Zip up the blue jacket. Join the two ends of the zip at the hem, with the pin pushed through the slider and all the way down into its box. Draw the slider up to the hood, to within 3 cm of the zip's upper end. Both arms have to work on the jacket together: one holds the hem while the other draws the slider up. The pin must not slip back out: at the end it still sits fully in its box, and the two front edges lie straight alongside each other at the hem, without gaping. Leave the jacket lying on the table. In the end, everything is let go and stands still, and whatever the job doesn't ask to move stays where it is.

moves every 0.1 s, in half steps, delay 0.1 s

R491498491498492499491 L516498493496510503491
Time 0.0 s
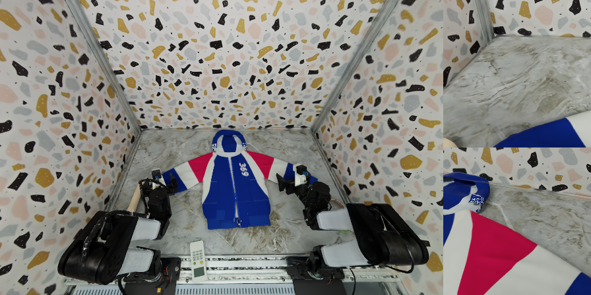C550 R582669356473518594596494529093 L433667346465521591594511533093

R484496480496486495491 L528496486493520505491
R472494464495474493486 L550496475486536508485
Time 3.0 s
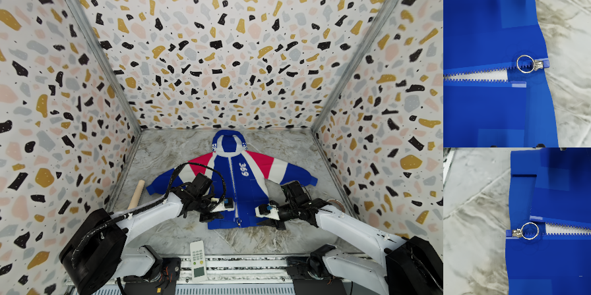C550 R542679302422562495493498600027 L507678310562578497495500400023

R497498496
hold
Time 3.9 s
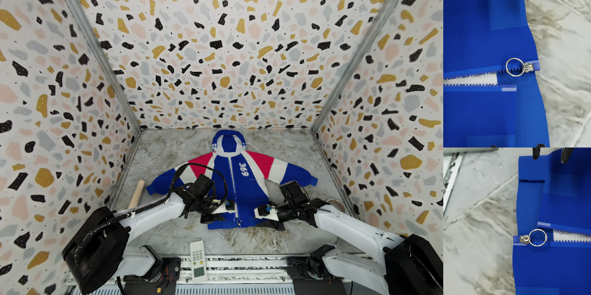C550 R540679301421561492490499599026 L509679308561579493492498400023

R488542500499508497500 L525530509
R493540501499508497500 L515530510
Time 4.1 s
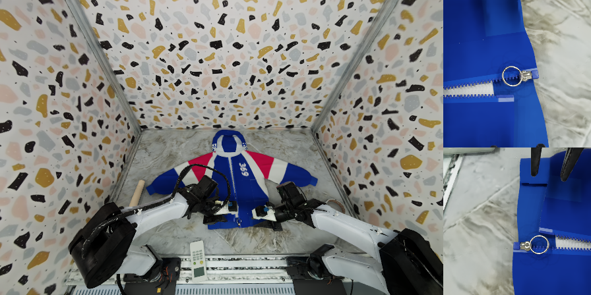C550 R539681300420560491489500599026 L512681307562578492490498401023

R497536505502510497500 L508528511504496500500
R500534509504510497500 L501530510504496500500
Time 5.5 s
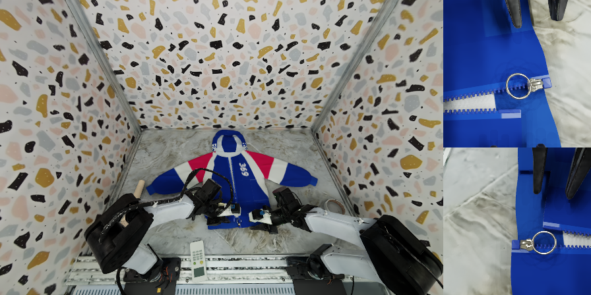C550 R537688300420560493491500600026 L514688308562578493490499401023

R503504504 L496504503
hold
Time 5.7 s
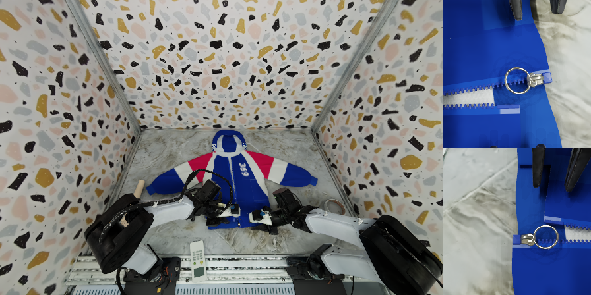C550 R537689300421561494492500600026 L514689308562578494490499400023

hold
hold
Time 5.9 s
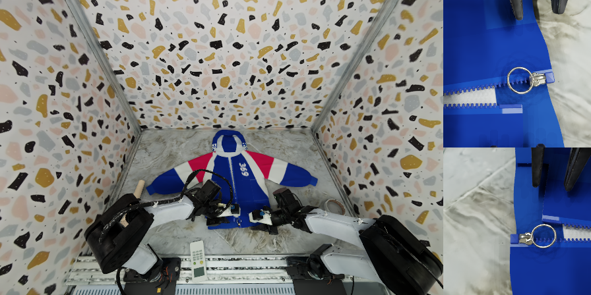C550 R537689301421561495493499600026 L514689309562579494491500400023

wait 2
R500504500 L500502500
R502508501 L498506499
R502508501 L500508500
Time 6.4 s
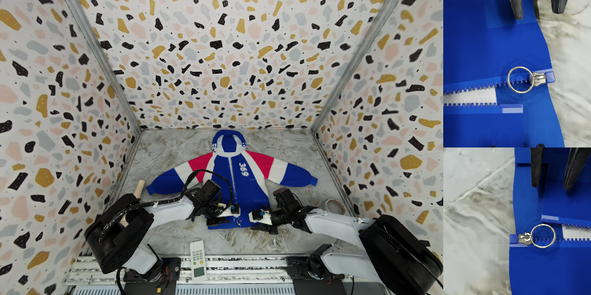C550 R537690301421561495493500600026 L514689309562579494491500400023

R503508499 L500508500
R503506499 L501506503
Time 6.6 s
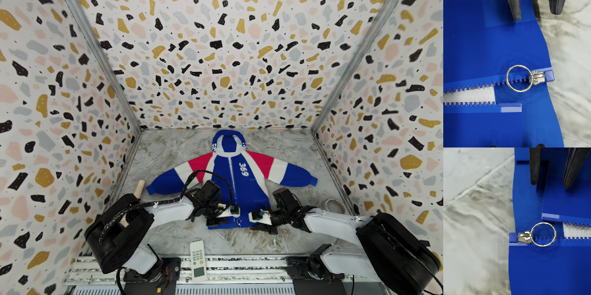C550 R537690301421561494493500600026 L514690309562578494491500400023

R503504499 L500508500
R503504499500500500473 L498508499497498501477
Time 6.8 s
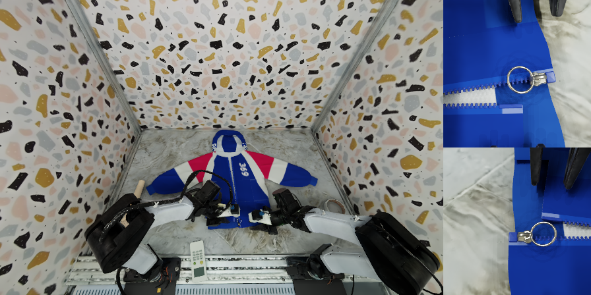C550 R537691301421561494493500600026 L514690309562578495491500400023

R504504497500500500473 L498506499497498501477
R504504497500500500490 L500506500497498501493
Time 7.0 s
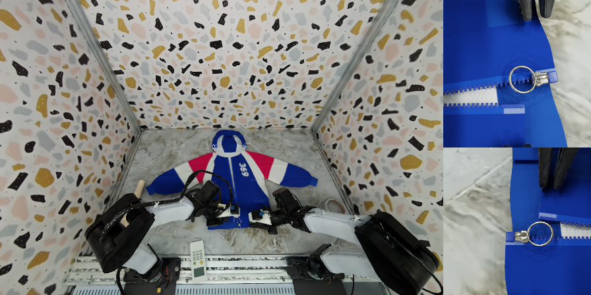C550 R537691301421561495493499600010 L514690309562578495491500400005

R504504497500500500490 L500504500
R504504497500500500490 L500504500
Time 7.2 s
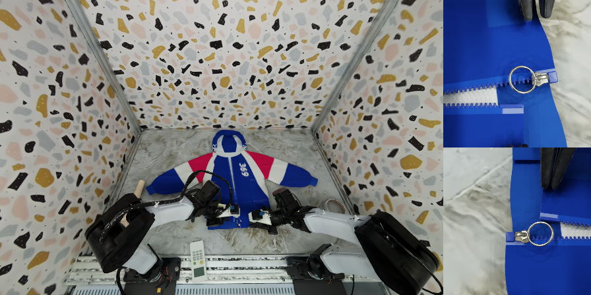C550 R537691301421561495493499600010 L514690309562578495491500400003

R504504497 L500504500
R504504497 L498504499
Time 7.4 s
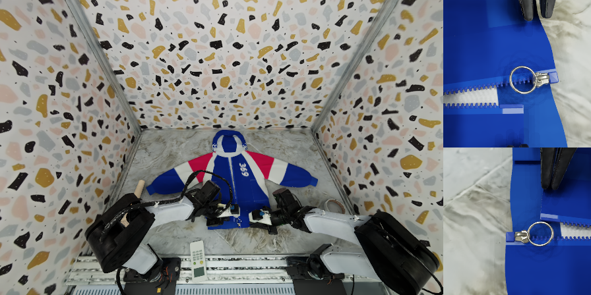C550 R537691301420560495493499600010 L514690309562578495492500400003

R504504497 L498504499
R504504497 L498504499
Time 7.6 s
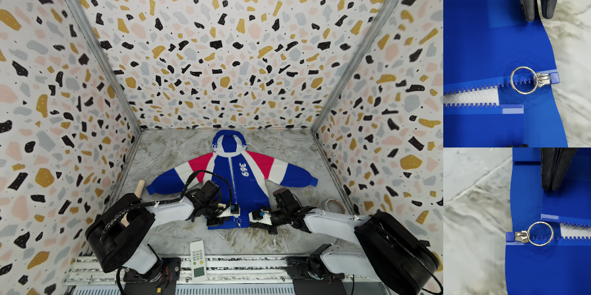C550 R537691301420560495493499600010 L514690309562578495492500400003

R504504497 L497504498
R504504497 L497504498
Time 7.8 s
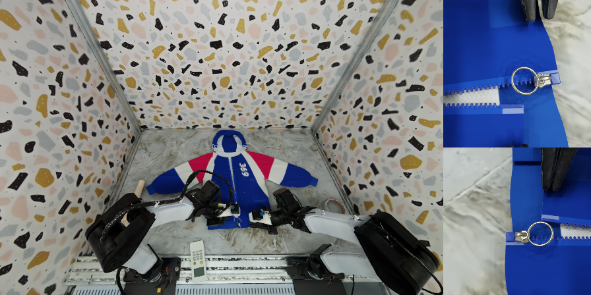C550 R537691301420560495493499600010 L514690309562578495492500400003

R504504497 L497504496
R504504497 L497504496
R504504497 L497504496
R504504497 L497504498
R502504497 L497504496
R502504497 L497504496
R502504497 L497504496
R501504498 L497504498
R501504498 L502500497500498500497
R501504498 L508498498500494500498
R503504499 L511498497500490500498
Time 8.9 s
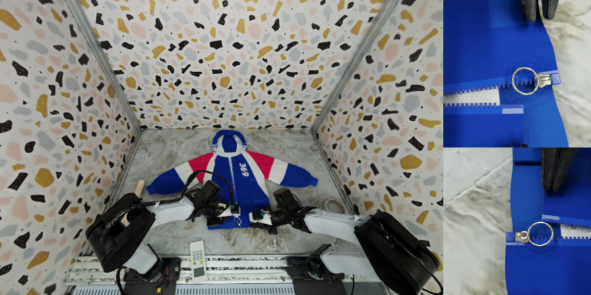C550 R537691301420560495493499600010 L514690309563578495492500400003

R503504499 L515496494500486500498
R501504498 L517498491500484500498
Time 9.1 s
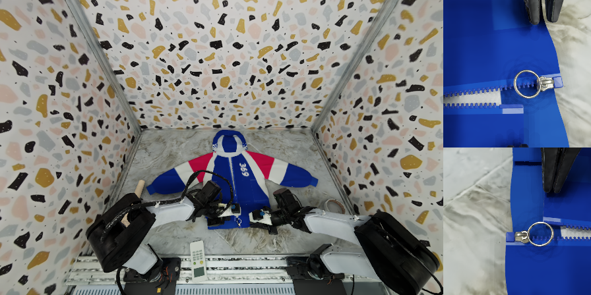C550 R537691301420560495493499600010 L515690309562578497495500400003

R501502498 L516498488501484498498
L513498484501486498498
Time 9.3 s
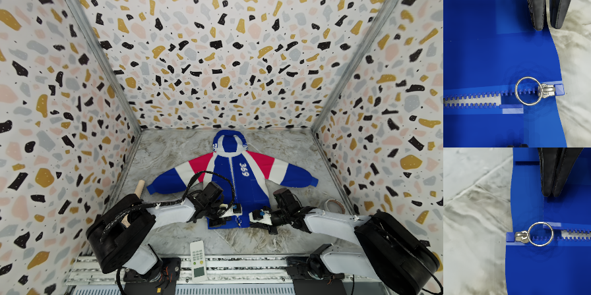C550 R537691301420560495493499600010 L516690309562578499499500400003

L510498483501490498498
L506498485
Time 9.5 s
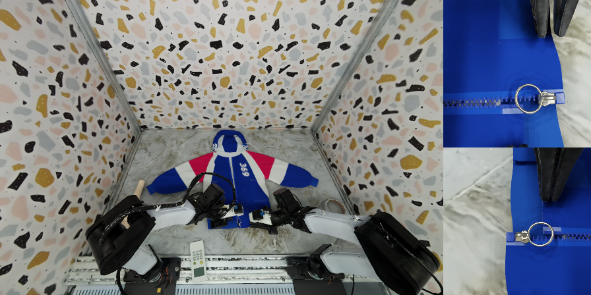C550 R537691301420560495493499600010 L517690309562578501503500400003

L501498487
L498498487
